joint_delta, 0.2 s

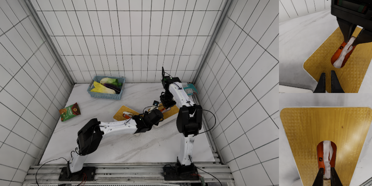R joints 8 117 109 -82 0 71, 385 -250 128, -2 0 -100, -89 -46 2, 14. L joints -64 122 94 -14 -33 -25, 331 -164 135, 76 -33 -55, -41 -91 -2, 5. Camera -131 -63 885, 65 0 -76, 0 -100 0

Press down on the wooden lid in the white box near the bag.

R500497498501497500499 L500503495507500500499
